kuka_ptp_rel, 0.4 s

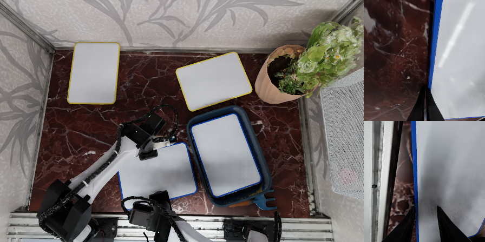R joints 76 105 63 -36 8 -31, 110 43 19, 19 17 -97, 94 25 23, 41. L joints -34 119 84 -58 2 41, 303 95 13, -7 0 -100, -96 -27 7, 0. Camera 252 -37 828, 20 0 -98, 2 -100 0

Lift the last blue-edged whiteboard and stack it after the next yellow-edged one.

R: PTP_REL {A1 1.56, A2 -3.15, A3 0.94, A4 -1.69, A5 2.61, A6 0.72}
R: GRIP(32.9)
L: PTP_REL {A1 0.00, A2 -0.08, A3 0.23, A4 -0.44, A5 0.26, A6 -0.06}
